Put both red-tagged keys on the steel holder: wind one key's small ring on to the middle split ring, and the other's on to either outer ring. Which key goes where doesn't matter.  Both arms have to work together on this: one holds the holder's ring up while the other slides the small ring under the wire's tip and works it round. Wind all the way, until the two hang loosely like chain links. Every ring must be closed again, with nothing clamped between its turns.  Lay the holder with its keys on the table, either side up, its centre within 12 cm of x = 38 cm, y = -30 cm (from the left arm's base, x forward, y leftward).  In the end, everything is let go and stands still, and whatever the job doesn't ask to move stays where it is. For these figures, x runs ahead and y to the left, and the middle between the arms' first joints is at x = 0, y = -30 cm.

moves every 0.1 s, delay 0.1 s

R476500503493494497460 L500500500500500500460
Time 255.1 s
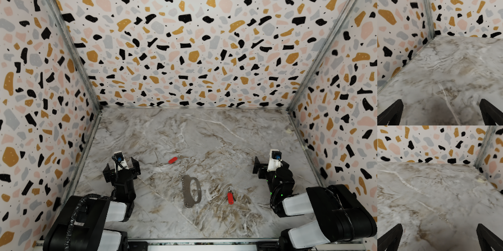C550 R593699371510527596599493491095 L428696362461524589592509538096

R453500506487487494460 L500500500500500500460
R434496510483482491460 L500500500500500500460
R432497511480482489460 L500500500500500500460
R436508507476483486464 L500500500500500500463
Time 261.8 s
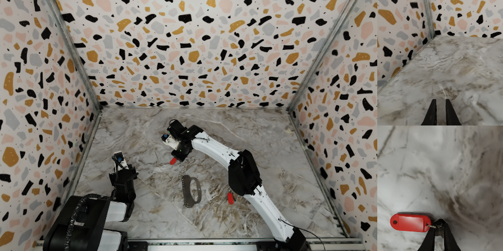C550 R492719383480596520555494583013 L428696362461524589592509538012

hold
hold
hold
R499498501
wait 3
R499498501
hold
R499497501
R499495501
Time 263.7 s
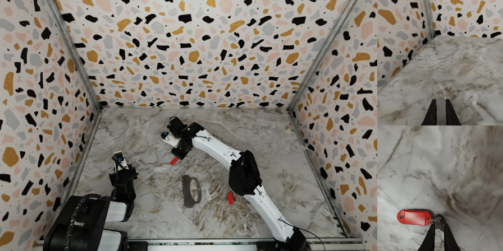C550 R491714383479596521555494583013 L428696362461524589592509538012

R498512502
R498511502
R498508503
R498502503
R498498503
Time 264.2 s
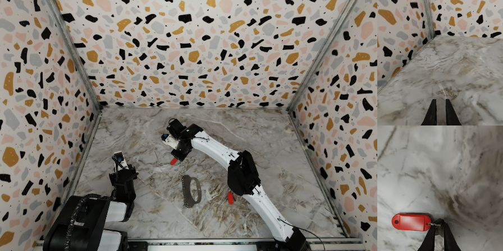C550 R491718383480596520555494583013 L428696362461524589592509538012

R498497502
R499498501
hold
hold
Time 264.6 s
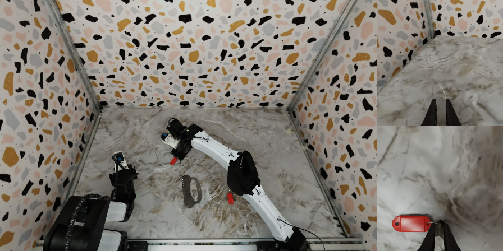C550 R491717384479596521555494583013 L428696362461524589592509538012

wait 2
R501500500504499505500
R501500500507499511500
R500496500511498516500
R497496503513498519500
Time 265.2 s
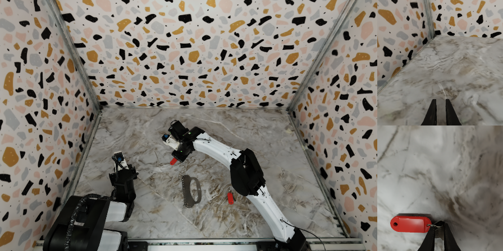C550 R492718382473593525555494583012 L428696362461524589592509538012

R493497506510498516500
R492498507507498510500
R493499506504498505500
R496501503502499503500
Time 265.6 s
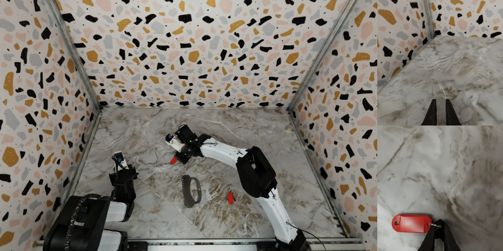C550 R491718384463587532556493583012 L428696362461524589592509538012

R498502500
R499503499
R500504498
R500504498
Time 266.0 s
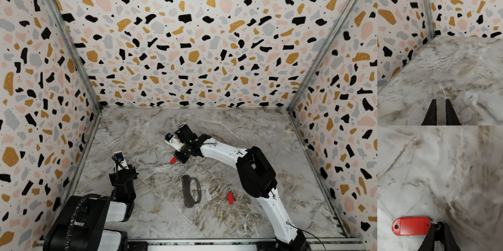C550 R490718385461586533556493583012 L428696362461524589592509538012

R500503499
hold
R501501499
R501501499
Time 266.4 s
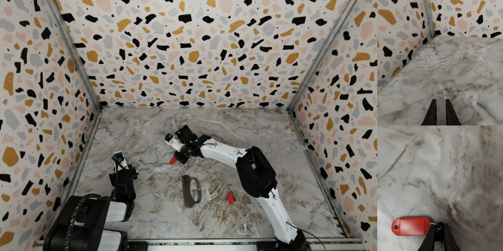C550 R490718385460586533556494583012 L428696362461524589592509538012

R502501499
R502501499
R502501499
R501501499
R501501498
R501501499
R501501499
R502501499
R502501499
R501501499
R501501499
R501501499
R501501499
hold
R501501499
R502501499
R501501499
R501500499504499506500
R501498500508499512500
R501498500512498518500
R497498503514498521500
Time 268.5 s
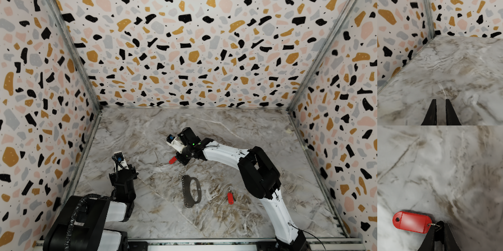C550 R491718383451578539555494583012 L428696362461524589592509538012

R494498505511498517500
R494498506507499511500
R494499506503499506500
R495499504502500504500
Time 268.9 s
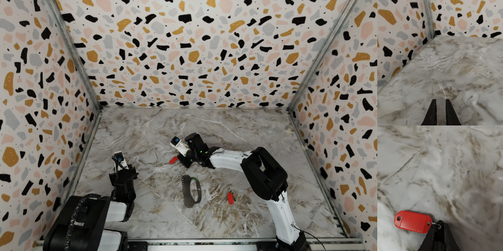C550 R491718384444571543555493583012 L428696362461524589592509538012

R496499504502500503500
R496499504501500503500
R496499503
R496499503
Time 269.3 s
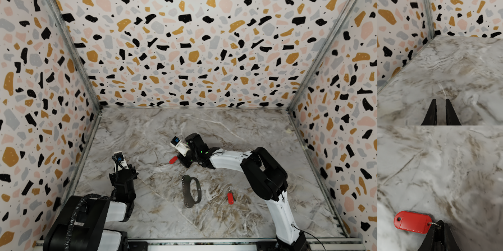C550 R491718384443570543555493583012 L428696362461524589592509538012

R497499503
R498499502
R498499501
hold
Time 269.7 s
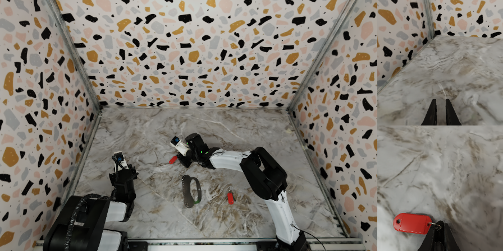C550 R490718385442569543555494583012 L428696362461524589592509538012

hold
R500498501
R500497502
R500497502
R500497502
R499497503
R498497503
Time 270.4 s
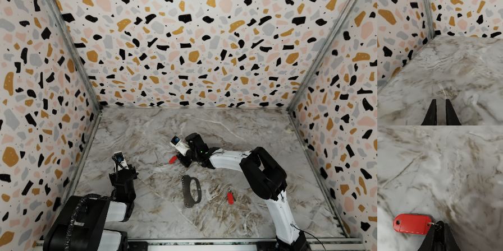C550 R490718385442569543555494583012 L428696362461524589592509538012

R498497503
R499497501
R500497500
R500498500
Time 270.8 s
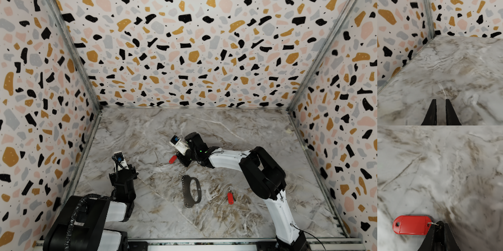C550 R489718386442569543555494583012 L428696362461524589592509538012

R500497500
R500498500
R500497500
R500497500
R500498500
R500498500
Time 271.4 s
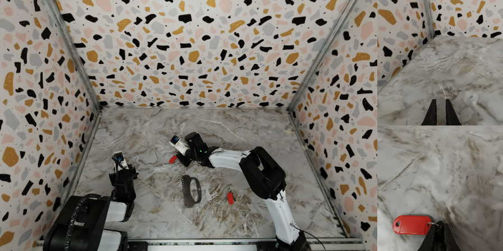C550 R489718385442569543555494583012 L428696362461524589592509538012

R500498500
R500498500
R500498501
R500498501
R500498500
R500498500
R500498500
R500498500
R500498501
hold
R500498500
R500498500
hold
R500498500
hold
R500498500501500500495
R500498500501500500495
R500498500501500500495
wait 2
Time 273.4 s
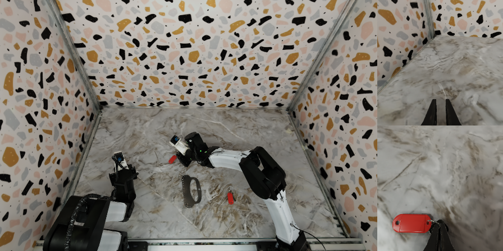C550 R489718386442569543555494583003 L428696362461524589592509538012

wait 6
R500498500500504493500
R500498500500507486500
R500498501499510480500
R498498500497511477500
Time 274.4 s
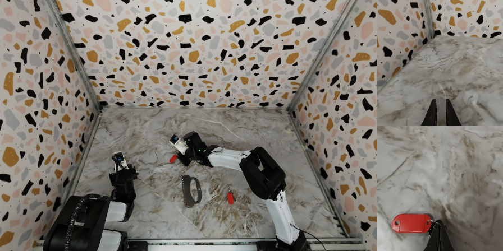C550 R490715386451574547558488580003 L428696362461524589592509538012

R500507499494512476500
R507522497491513473500
R515535494486513471500
R518537491484513470500
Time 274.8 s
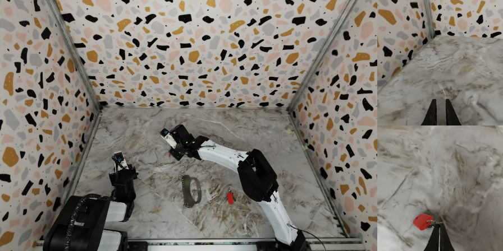C550 R485709389468581550562478575003 L428696362461524589592509538012

R518533490483512472500
R520530487484511474500
R522530483486508479500
R526532479488505483500
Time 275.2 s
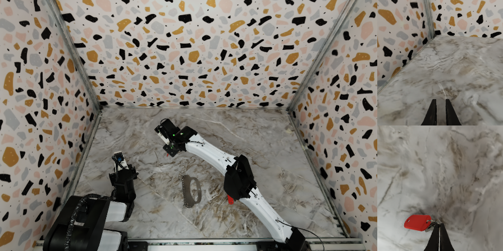C550 R483709392485587546566474571003 L428696362461524589592509538012

R526533477489503485500
R516525485493502490500
R510521490495502493500
R505510494498502496500
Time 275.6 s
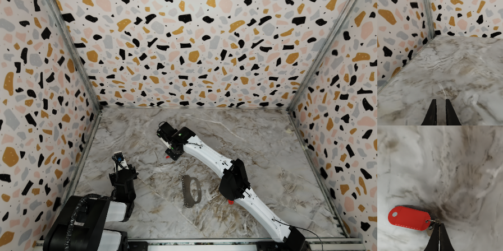C550 R490716387496592538564473572003 L428696362461524589592509538012

R501504497
R500506498
R500510498
R501512499
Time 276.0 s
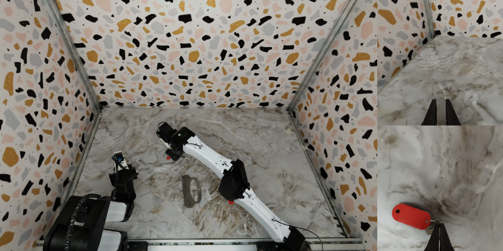C550 R490714386497592539565472571003 L428696362461524589592509538012

R502510500
R501506500
hold
hold
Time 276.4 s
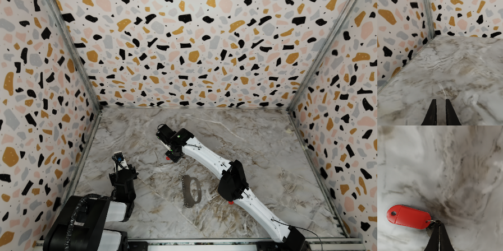C550 R490717386498593538565472571003 L428696362461524589592509538012

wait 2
R500499501500499501500
R500499501501498502500
R500499501501498503500
R500499500501497504500
R497498501502497505500
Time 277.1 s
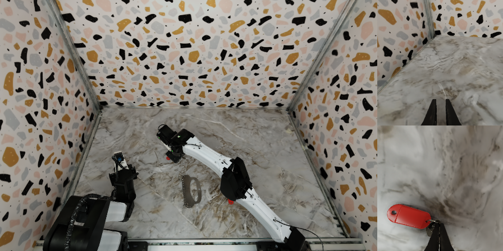C550 R490717386497592539565472571003 L428696362461524589592509538012

R496498500503496506500
R496498500503495507500
R496498500502495506500
R496498500500496505500
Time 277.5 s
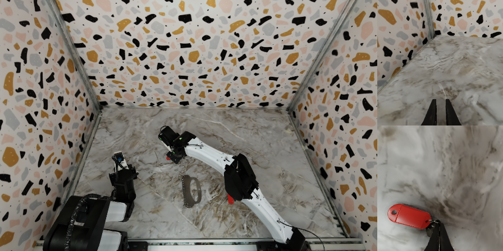C550 R490717386493590543565472571003 L428696362461524589592509538012

R496498500499496503500
R499498499499497502500
R499498498499497502500
R500498498
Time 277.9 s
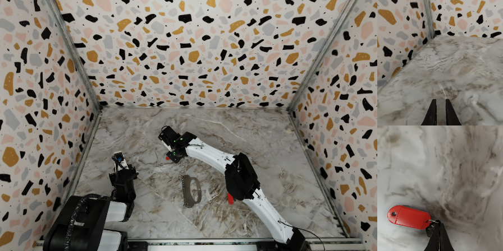C550 R489717386490590543564473571002 L428696362461524589592509538012

R501498497
R501498497
R501498497
R501498498
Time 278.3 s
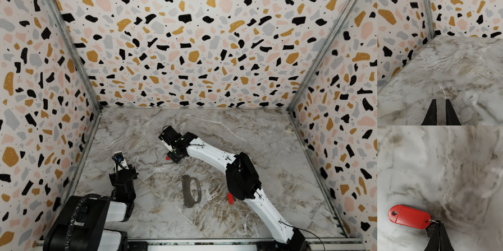C550 R489717386488590542564474573002 L428696362461524589592509538012

R501498499
R501498499
R501498499
R501498499
R501498500
R501498500
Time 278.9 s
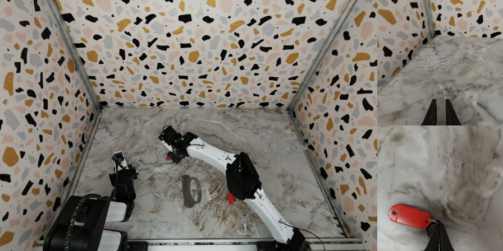C550 R489717386489590541563474573002 L428696362461524589592509538012

R501498501
R500498501
R500498501
R499498501
R499498501
R500498501
R500498502
R500498502
R499498501
R499498501501500500508
R499498501501500500508
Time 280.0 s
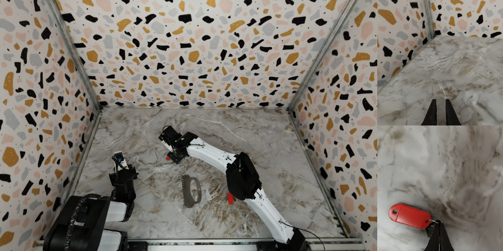C550 R490717385489590541563474573003 L428696362461524589592509538012

R500498502501500500507
R499498503
R499498502
R498498502
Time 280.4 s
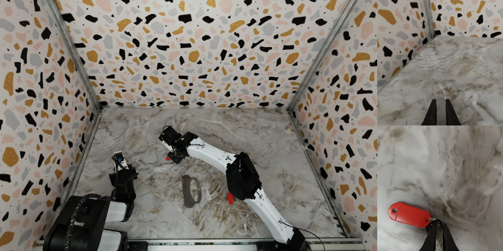C550 R490717385489591541563474573010 L428696362461524589592509538012

R499498502497500508500
R499497502493500515500
R498496502490499522500
R495494504488499526500
R489494503492499522500
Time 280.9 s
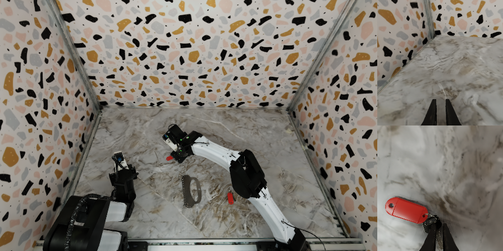C550 R494718386479592533566488574010 L428696362461524589592509538012

R484494500495498516500
R483495498498498511500
R484495495499498508500
R487496496499499506500
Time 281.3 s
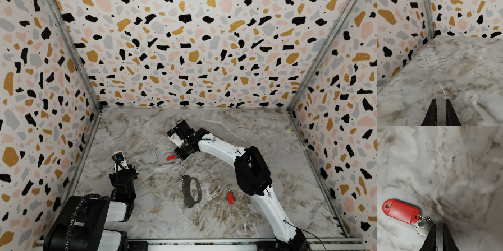C550 R493718387471591531567497574010 L428696362461524589592509538012

R489496496499499505500
R490495497500499504500
R494496499
R497497500
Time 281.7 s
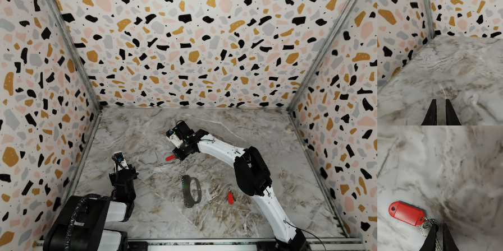C550 R490717386467590530566500575010 L428696362461524589592509538012

hold
hold
R502502500
R502502500
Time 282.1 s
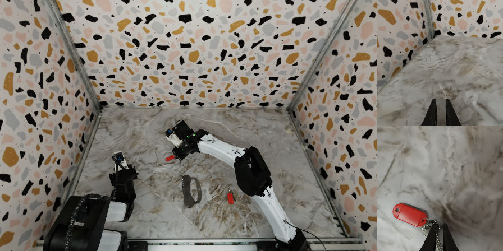C550 R490716386466589530566500575010 L428696362461524589592509538012

R502502500
R502502500
R502502500
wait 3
R501497501
R501495501
R500495500502494497500
R499495500503487494500
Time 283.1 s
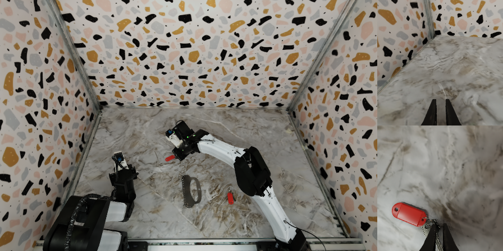C550 R490717386466589530566500575010 L428696362461524589592509538012

R497495499505481491500
R495496500506477490500
R497506497505475488500
R499517493503474485500
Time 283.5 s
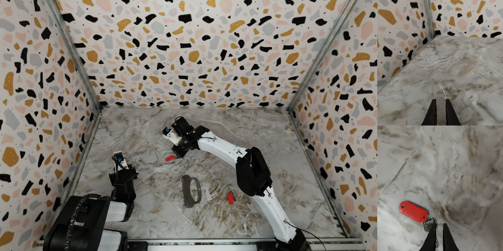C550 R488708388465588531550489586010 L428696362461524589592509538012

R500526491502474484500
R501530490502474483500
R503531490500481486500
R503528493499487489500
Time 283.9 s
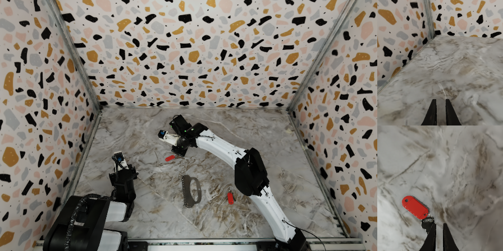C550 R487709387467590529531482593010 L428696362461524589592509538012

R503525495498493492500
R502524496498495494500
R502524496497497494500
R502524496497497495500
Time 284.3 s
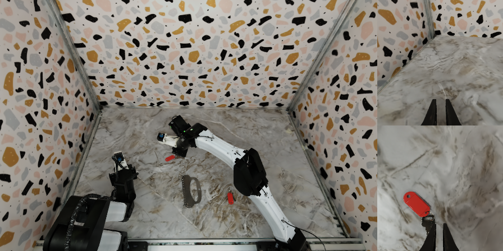C550 R487710386468590528526480594010 L428696362461524589592509538012

R502524496497498495500
R502522496497498495500
R501515497498499497500
R500505499
